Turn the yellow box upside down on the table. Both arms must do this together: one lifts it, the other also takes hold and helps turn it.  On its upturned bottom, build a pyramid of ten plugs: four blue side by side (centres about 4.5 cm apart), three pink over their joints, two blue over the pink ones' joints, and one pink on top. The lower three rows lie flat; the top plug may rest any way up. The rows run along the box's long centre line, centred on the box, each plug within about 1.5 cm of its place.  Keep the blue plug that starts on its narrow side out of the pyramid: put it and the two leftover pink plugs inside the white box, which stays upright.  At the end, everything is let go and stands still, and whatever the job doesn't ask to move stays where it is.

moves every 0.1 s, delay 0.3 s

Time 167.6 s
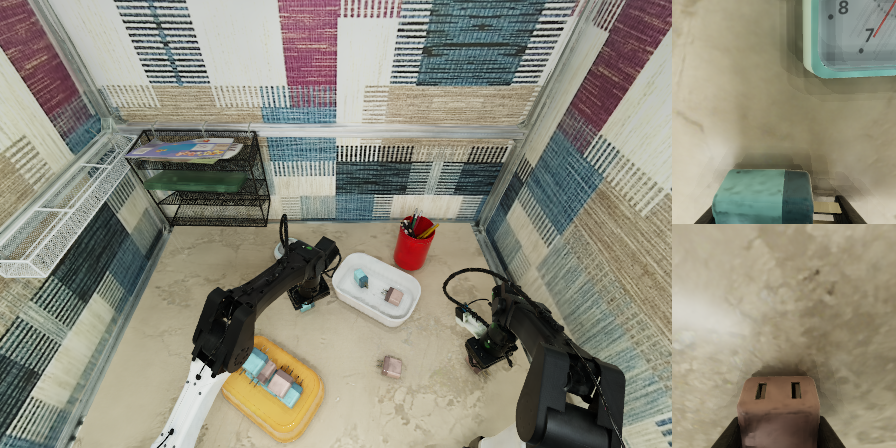C547 R595705322499600497593501537041 L483710367492599510587502549060

R485456513498514501490 L500450484502496498490
R480459523497521501490 L503445477502495498490
R476465530497527501490 L505442471502493498490
R475472530497530502490 L507440467503492498490
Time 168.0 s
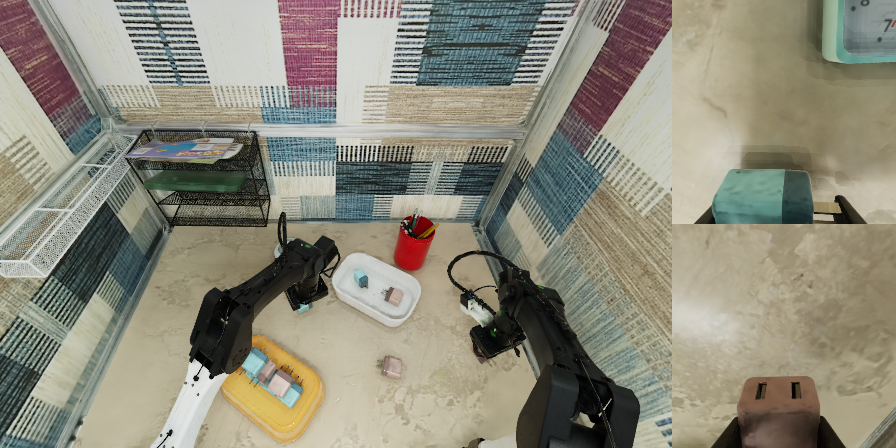C547 R593690325501600501594499534041 L481706364491599508587504550060

R475479524496532502490 L508441464503492498490
R475481523497532501490 L505445463503492498490
R481487515497526501490 L500456471503493498490
R479490515498525501490 L497460469502493499490
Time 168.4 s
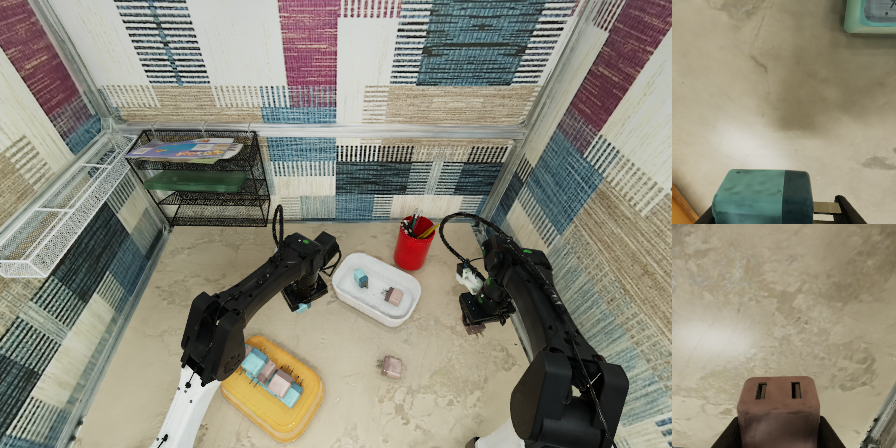C547 R586678337501600502599499515041 L482695357490599507583504556060

R477490516499527501490 L495463465501492500490
R480492515499522500490 L496470469501494500490
R476494517500523500490 L495468465501493500490
R474496518500525501490 L493466463502492499490
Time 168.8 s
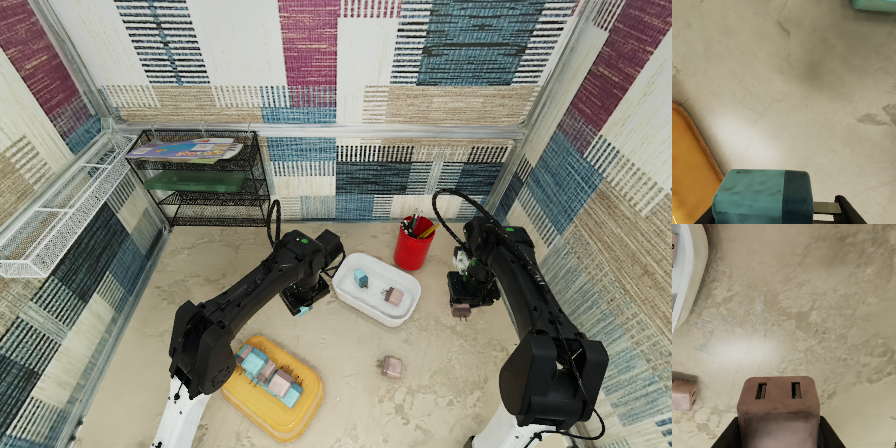C547 R579673345500600501600500491041 L483684350491599508579502561060

R480498515500521501490 L492471469502493500490
R475500516500523501490 L491470465502493500490
R472501516500525501490 L490472462502492500490
R477501514500521500490 L490477467501494500490
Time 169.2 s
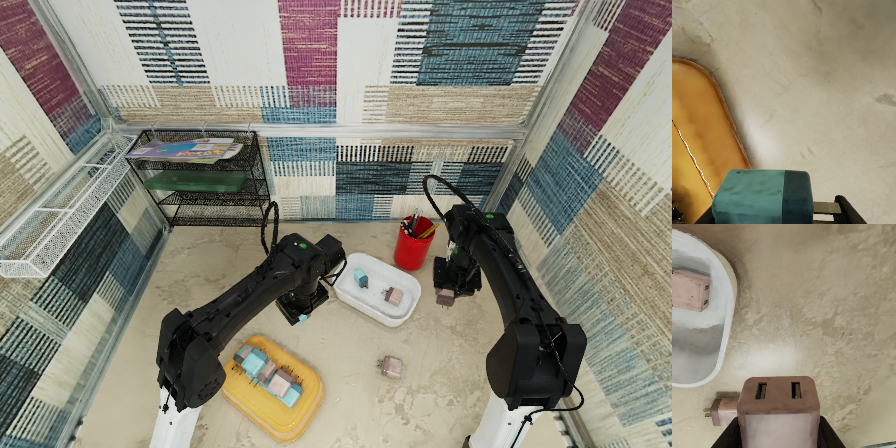C547 R570671352500600502596501472041 L482678341490599507574503567060

R472504514500522500490 L488476465502493500490
R471507512499525501490 L486477463502492500490
R477506511500522500490 L486482466502493500490
R472509511500522500490 L484482464502493500490
